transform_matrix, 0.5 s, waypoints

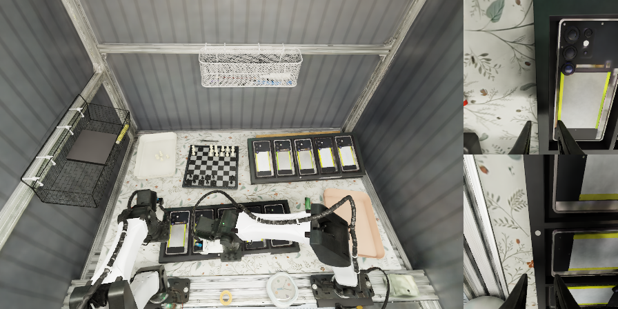R 110 66 58, 2 0 -100, 100 2 2, 31. L 170 320 58, 15 0 -99, 2 -100 0, 30. Camera -120 68 883, 63 -2 -78, -2 -100 0
right matrix: -0.017 1.000 0.022 0.110 1.000 0.017 -0.003 0.066 -0.003 0.022 -1.000 0.058; gripper: 0.031
left matrix: 0.989 0.024 0.148 0.170 0.024 -1.000 0.002 0.320 0.148 0.002 -0.989 0.058; gripper: 0.030

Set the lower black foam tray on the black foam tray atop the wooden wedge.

right matrix: 0.498 0.865 0.057 0.150 0.865 -0.500 0.030 -0.015 0.054 0.035 -0.998 0.077; gripper: 0.032
left matrix: 0.988 0.036 0.152 0.170 0.035 -0.999 0.007 0.320 0.152 -0.001 -0.988 0.056
